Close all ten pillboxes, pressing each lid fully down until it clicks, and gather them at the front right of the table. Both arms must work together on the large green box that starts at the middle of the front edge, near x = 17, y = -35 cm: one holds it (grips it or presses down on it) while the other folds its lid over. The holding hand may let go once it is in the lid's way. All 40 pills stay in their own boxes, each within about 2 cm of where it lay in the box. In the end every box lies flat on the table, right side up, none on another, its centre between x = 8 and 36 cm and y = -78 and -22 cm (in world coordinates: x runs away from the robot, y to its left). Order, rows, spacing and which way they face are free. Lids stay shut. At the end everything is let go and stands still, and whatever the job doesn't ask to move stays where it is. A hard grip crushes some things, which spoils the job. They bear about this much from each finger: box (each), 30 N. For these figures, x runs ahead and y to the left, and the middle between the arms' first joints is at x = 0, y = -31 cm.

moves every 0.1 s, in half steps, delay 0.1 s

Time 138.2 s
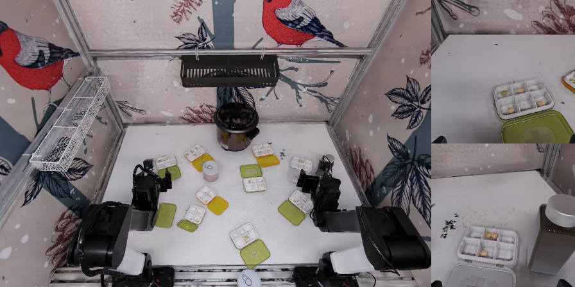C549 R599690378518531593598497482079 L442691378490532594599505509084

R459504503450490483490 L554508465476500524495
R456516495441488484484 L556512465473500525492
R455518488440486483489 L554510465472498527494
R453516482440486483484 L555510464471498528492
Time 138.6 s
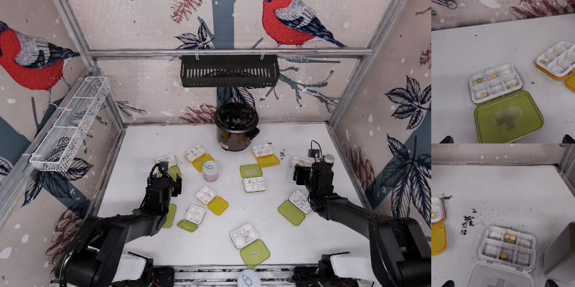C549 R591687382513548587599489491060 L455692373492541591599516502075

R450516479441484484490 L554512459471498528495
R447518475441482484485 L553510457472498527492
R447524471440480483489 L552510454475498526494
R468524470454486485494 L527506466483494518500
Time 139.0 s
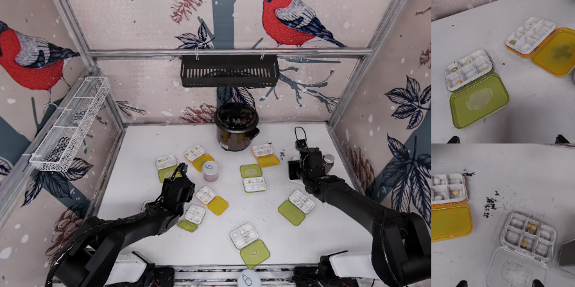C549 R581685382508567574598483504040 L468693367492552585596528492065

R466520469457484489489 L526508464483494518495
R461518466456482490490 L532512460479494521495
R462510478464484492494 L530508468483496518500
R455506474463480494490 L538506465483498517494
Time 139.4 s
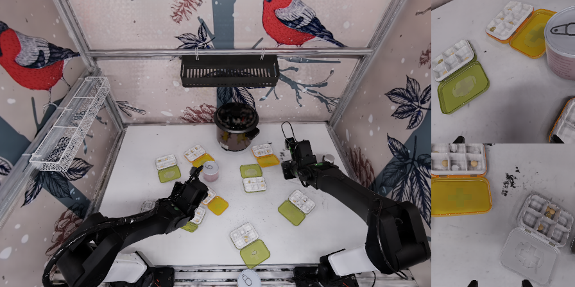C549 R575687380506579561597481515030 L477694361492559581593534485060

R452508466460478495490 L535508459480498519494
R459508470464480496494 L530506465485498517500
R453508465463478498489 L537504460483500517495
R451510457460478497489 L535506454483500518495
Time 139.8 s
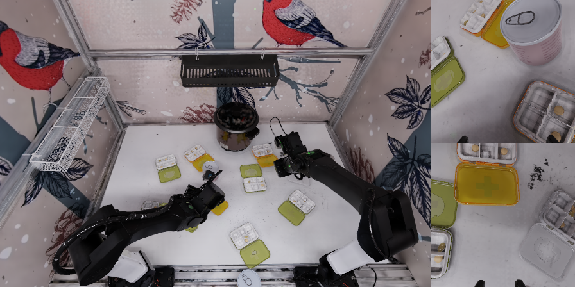C549 R568687378502587549595483526016 L485695356490565575590538479052

R457508464466480497494 L531504462485500517500
R453508458465478499500 L536504457484502519495
R454510452461476499500 L534506452484502521495
R459508456466478502500 L528504458485502517500
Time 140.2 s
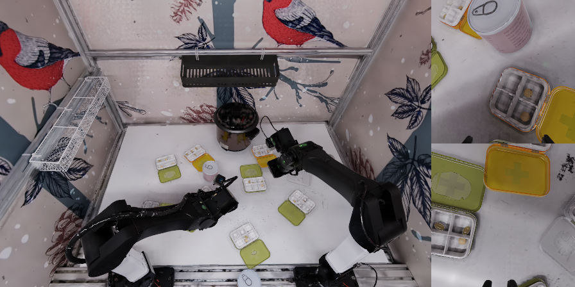C549 R561687374499593536592487537010 L494696350490571570586541471045

R454510452463476503500 L533504454485502517500
R454512443461474504500 L534506447480504519500
R458510452466476502500 L530506454483504517500
R456510444464474505500 L534508445481506518500
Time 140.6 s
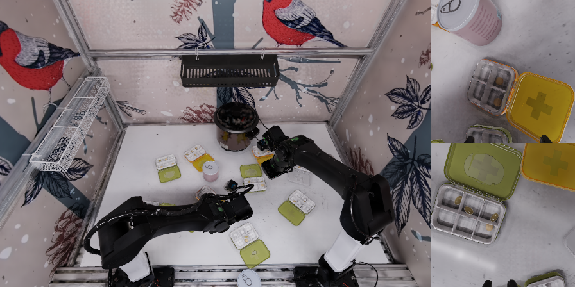C549 R554688370494597522587495548010 L503696343489575565582544463045

R454512437460472506500 L530508441478506518500
R464508445467476504500 L526508450481506518500
R460510439464474507500 L528508445479508517500
R460512430461472508500 L528510440478510518500
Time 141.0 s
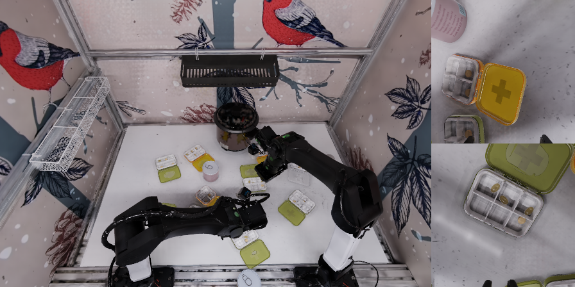C549 R548690364489599508582504558010 L511697336489580559578544455045

R465508442467476509500 L521508450483508518500
R462512434464474510500 L527508442481510518500
R461512427461472513500 L526508439477510520500
R469508439466476511500 L518506451481508518500
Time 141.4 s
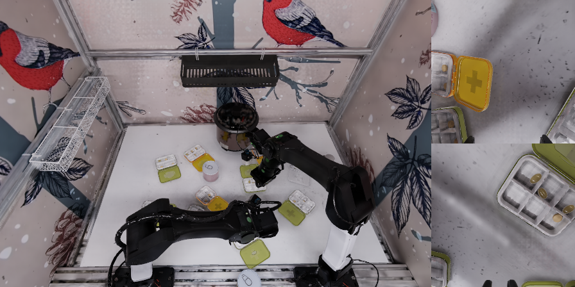C549 R542692358485599493574516565010 L518698329489584553573543446045

R467510434465474514500 L522508444481510518500
R466510427461472517500 L518510438477512520500
R462512416458468520500 L531510428475516521500
R462516407454466523500 L536512424473518520500
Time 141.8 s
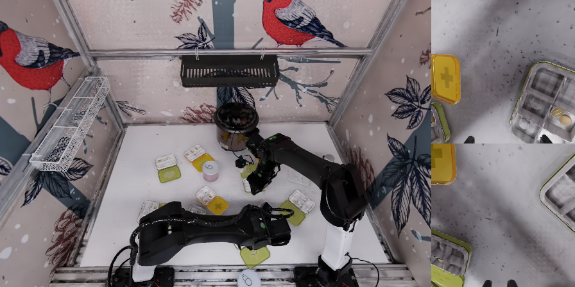C549 R537695351480595477564530570010 L526699320490589545567539437045

R465516404453468524500 L530512426472520522500
R473516406453470524500 L523510431474520523500
R484512420458476518500 L507508448479516521500
R487510428463480518500 L500508453482516520500
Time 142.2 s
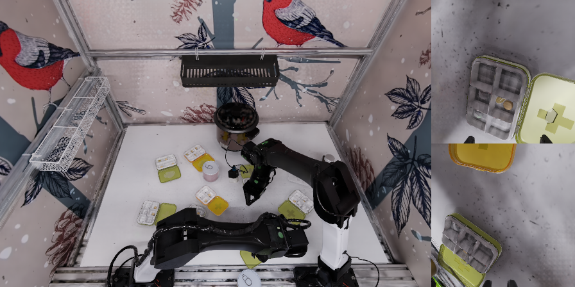C549 R532698341474588460550548572010 L535700311491593535560533427045

R489506433466482517500 L497508459484514519500
R491506434466482515500 L503506461485514517500
R493504439467484513500 L501508465488512516500
R497502446472488509500 L493506472490510517500
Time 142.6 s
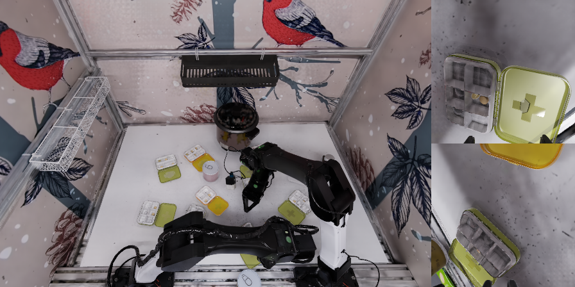C549 R530700336471582451540557571010 L538701306491595529555529422045

R500498449474490508500 L489506477492508516500
R501498452475492506500 L490506478492508516500
R501498452475492506500 L490506478493510514500
R501500452473492505500 L493506477491510514500
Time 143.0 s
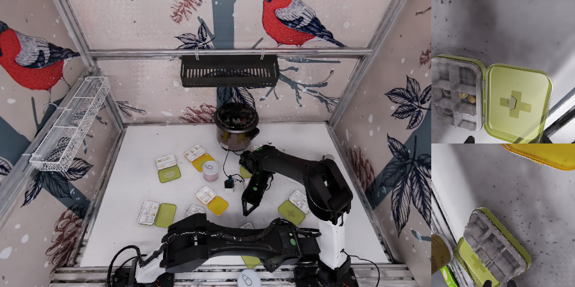C549 R529701334469579446535562570010 L540701304490596526552527419045

R501500452472492507500 L493506477491510514500
R502498457476492504500 L491504482493506514500
R504494462478494501500 L486504487496506514500
R505492465480496500500 L482504492498504514500
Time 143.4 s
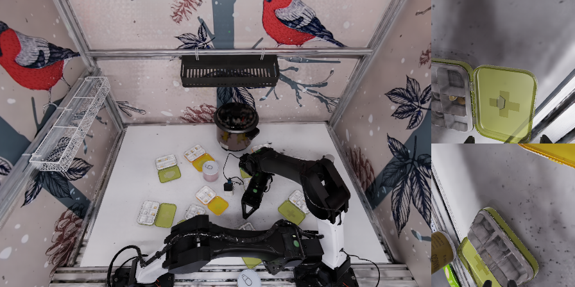C549 R529702332469576443531565569010 L542701302491597524550525417045

R504490467481498498500 L479504492499504513500
R504490469481498498500 L481504493499504513500
R505490469481498498500 L481504493499502513500
R506492472483498499500 L485504495499502511500
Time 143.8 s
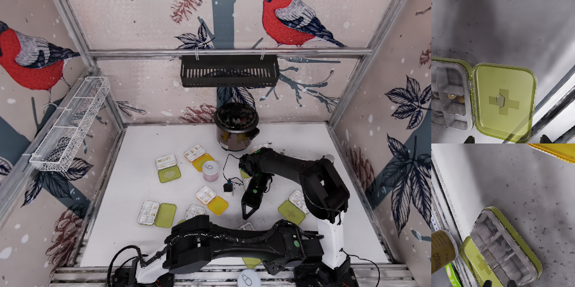C549 R529702330469574440530567567010 L540702301489597523548526416045

R505494480487500499500 L489504495500502509500
R504494486492500498500 L495500497
R503498493
R502500496
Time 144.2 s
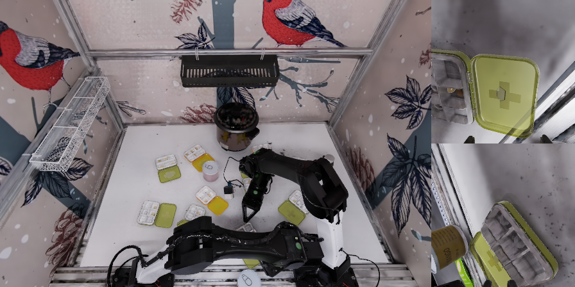C549 R529700328469571436530571564010 L539702301485596523546528416045

hold
hold
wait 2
R498528495 L503526495
R497550488 L502544490
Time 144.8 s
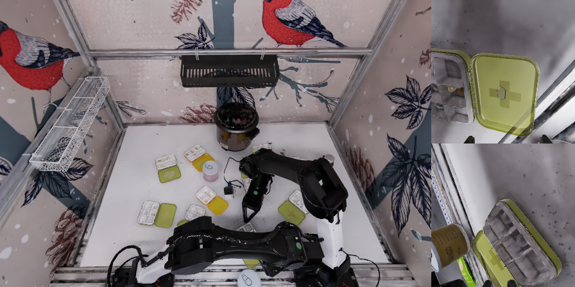C549 R529701327470570435530571563010 L539702301485596523546528416045

R493564488 L502558486
R489558504505500503500 L500564491
R486546520509502504500 L502558496
R488536525509504504500 L504548502500496496500
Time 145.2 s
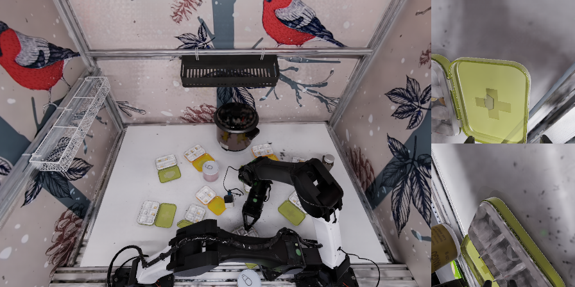C549 R530710324472569433530572562010 L539710299484596524544528415045

R492530523509504504500 L503538504500496496500
R493522519507504503500 L498526508500496496500
R494518517507504503500 L494518513
R493516519507502503500 L490512517
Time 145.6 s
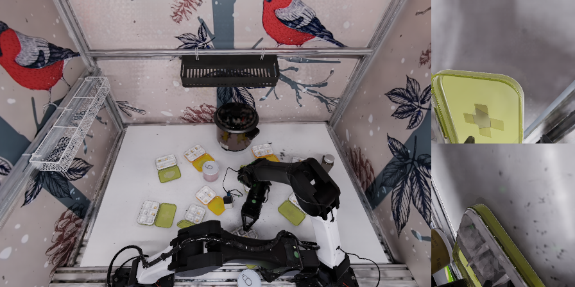C549 R529712324472569433530573562010 L539713299485596524545528415045

R495516520510502502500 L489506519
R495514520510502502500 L489500524
R494514522510502502500 L491498520
R495514520510502502500 L492498518
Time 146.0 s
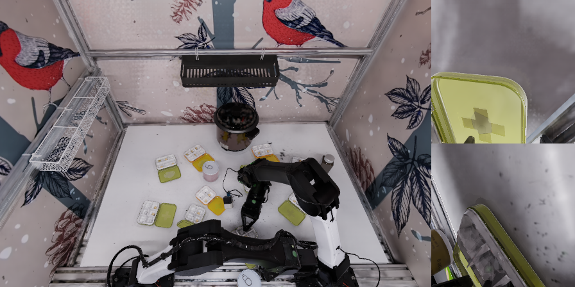C549 R529712324471568433530573561010 L538714300485596523545527415045

R496514518510502502500 L491498515
R497512516508500502500 L491498514
R498512514507500499500 L491498514
R500510513507500499500 L491498514
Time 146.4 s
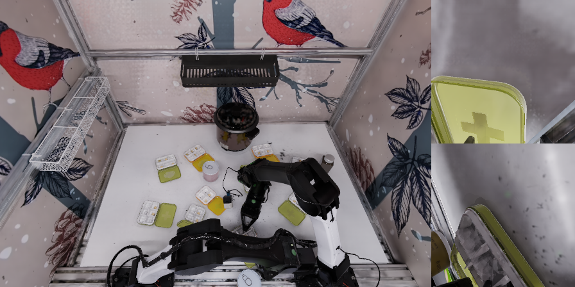C549 R529712324470568433530573562010 L538714300485596523545527415045

R500510513507500499500 L492498512
R499510513506500501500 L493498510
R499510511 L493498510
R499510511 L495498511
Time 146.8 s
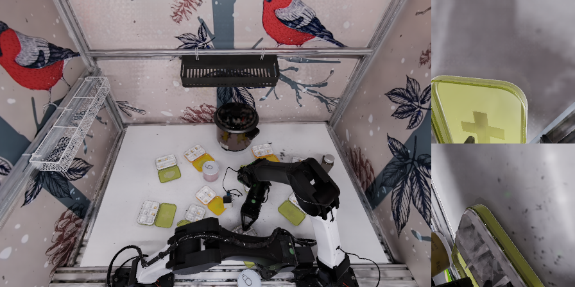C549 R529712324470568434530573562010 L538714300487597522546526415045

R499510511 L493498510
R501510512 L493498510
R502510510 L495498511
R502510510 L494498508
